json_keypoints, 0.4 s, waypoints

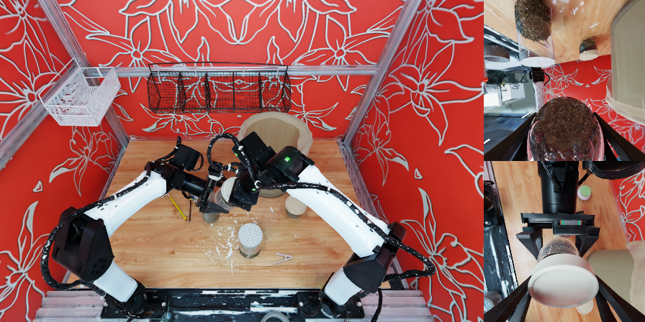R 249 -13 293, 28 46 -84, 95 -26 18, 78. L 257 12 228, -17 -88 -43, 96 -24 12, 79. Camera -122 -34 865, 65 0 -76, 0 -100 -1
{"right": {"points": [215.1, -68.3, 394.6, 202.2, -0.9, 284.8, 295.1, -26.0, 301.9]}, "left": {"points": [277.8, 118.6, 280.0, 305.1, 0.3, 233.9, 209.8, 24.5, 222.0]}}

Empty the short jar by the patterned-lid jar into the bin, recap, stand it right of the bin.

{"right": {"points": [190.9, -129.0, 400.5, 185.5, -80.3, 284.3, 257.5, -69.4, 311.5]}, "left": {"points": [278.6, 118.1, 280.6, 296.3, 2.3, 233.6, 220.9, 21.4, 223.6]}}
